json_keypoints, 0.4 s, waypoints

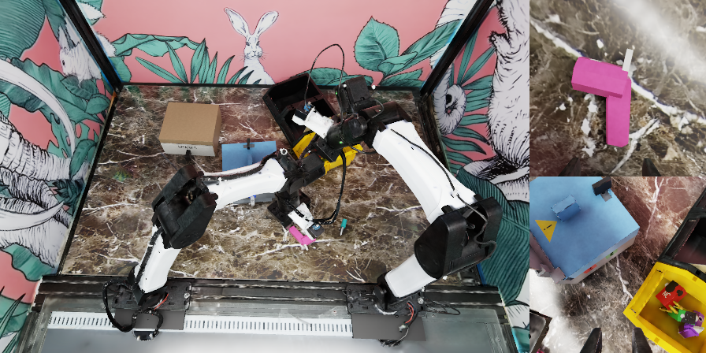R 347 -108 208, 27 48 -84, 86 -50 -1, 20. L 200 -64 49, -20 -16 -97, -65 76 1, 44. Camera -97 6 875, 47 1 -88, 2 -100 0
{"right": {"points": [315.0, -165.0, 308.0, 330.1, -97.7, 207.8, 364.3, -117.6, 207.4]}, "left": {"points": [224.0, -44.4, 164.9, 178.9, -39.6, 49.3, 220.5, -88.1, 48.7]}}

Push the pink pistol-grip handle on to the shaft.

{"right": {"points": [314.6, -163.7, 307.7, 328.6, -95.8, 207.7, 363.7, -115.9, 207.2]}, "left": {"points": [217.5, -47.2, 144.0, 172.3, -41.8, 28.4, 213.7, -91.1, 27.8]}}
